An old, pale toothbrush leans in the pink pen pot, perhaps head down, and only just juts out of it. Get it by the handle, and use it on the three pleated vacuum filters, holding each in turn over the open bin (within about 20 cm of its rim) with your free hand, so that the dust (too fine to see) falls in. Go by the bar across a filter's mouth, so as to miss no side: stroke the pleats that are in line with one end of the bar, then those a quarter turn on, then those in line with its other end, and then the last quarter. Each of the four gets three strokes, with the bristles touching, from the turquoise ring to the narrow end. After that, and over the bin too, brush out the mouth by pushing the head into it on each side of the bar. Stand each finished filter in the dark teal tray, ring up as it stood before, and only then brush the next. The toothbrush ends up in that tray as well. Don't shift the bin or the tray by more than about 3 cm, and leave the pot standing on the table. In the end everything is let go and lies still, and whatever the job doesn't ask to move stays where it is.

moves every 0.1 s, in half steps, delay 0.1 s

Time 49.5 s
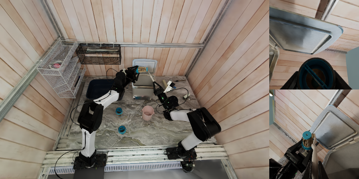C552 R539646385457468585541577549009 L509637404562490578473404509057

R505516509495508491492 L512484484502514491490
R495524506493508487492 L532482474500516487490
R488526503493504487492 L541482473500512487490
R483524499494502488492 L542484474500506490490
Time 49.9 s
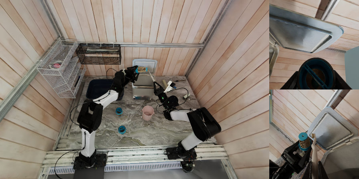C552 R540647385459470586544576548009 L508636404564490576471405512057

R475508491498494496492 L543494477501500496490
R468496483500488500492 L535502484500494503490
R470492480502484504492 L522504491502490507490
R473486479502482507492 L511508499504488511490
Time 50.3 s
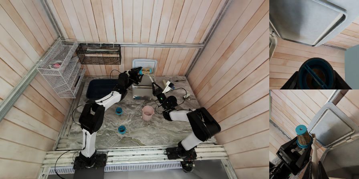C552 R537648385457472586545575547009 L516636400567490574469406515057

R491484488504488508492 L488502509507490510490
R505482494504492508492 L471500515508494509490
R508476493508492509492 L457502523507494510490
R507470490509492512492 L449504527507494510490
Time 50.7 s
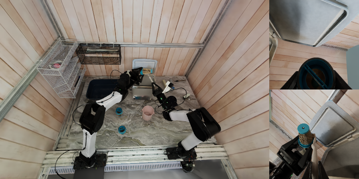C552 R537648385457472586543577547009 L516637400565490575471405512057

R507470490510492510492 L451502525505494509490
R506476492507494508492 L461498518507496508490
R512492501502502501492 L479492504504504501490
R515506509498508496492 L490486497504510495490
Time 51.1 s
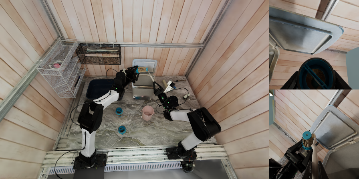C552 R539646385457469585541577549009 L509637404562490578473404510057

R507514508496508492492 L512484484502514491490
R495522506494508488492 L532480474501516488490
R486526502493504487492 L542480472501512488490
R483524499493502487492 L544482473500506490490
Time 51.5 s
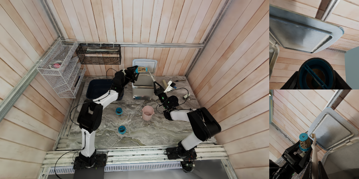C552 R540647386459470586544576547009 L509636403565490575471405513057

R475512491496494495492 L543492477501500496490
R468498483500488500492 L535500484502494501490
R470488480502484504492 L520504493504490505490
R471484478504482508492 L511506499505488509490
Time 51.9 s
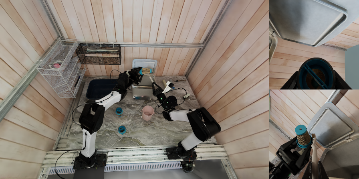C552 R537649385457472586546576547009 L516636400567490574469406515057

R491482488504490508492 L488504509505490509490
R506480495505494509492 L469502517507494510490
R509474495507494510492 L457504523507494510490
R509468492510492513492 L449506527506494512490
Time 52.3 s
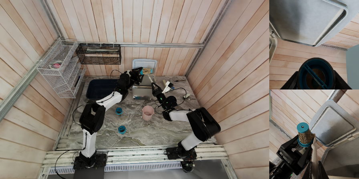C552 R537649384456472586544577547009 L517636399565490575471405512057

R509470492510494510492 L451504525505494509490
R508476493507494508492 L462500516507496508490
R512492501502500501492 L478494506504504501490
R515506509498508496492 L488486499505508496490
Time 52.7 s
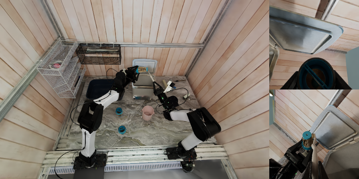C552 R539646385457468585541577549009 L509637404562490578473404510057

R515508509497508498492 L491482495506510495490
R515508509497508498492 L492476494509508495490
R501524496483494519492 L508476483535506510490
R487538480471480541492 L525478474562502525490
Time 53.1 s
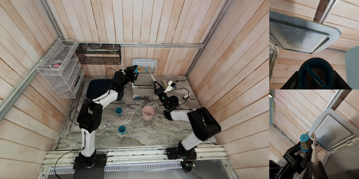C552 R541646385459468586541577548009 L507636404564489576472404509057

R480554477455472562492 L530476465588496537490
R473560479447468573492 L526484462600488544490
R467530487442470582492 L529482459609482546490
R466504492444470586492 L526466457616476543490
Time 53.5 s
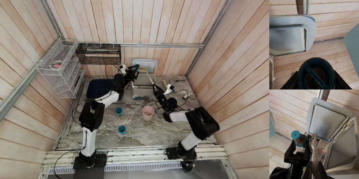C552 R539653384458474587520591537009 L509632402566474571484404479057

R465492490444474580492 L523468457611472540490
R464478488447478575492 L522472459604470535490
R467462480458482564492 L521476466586474529490
R474458475468484551492 L521486473570480521490
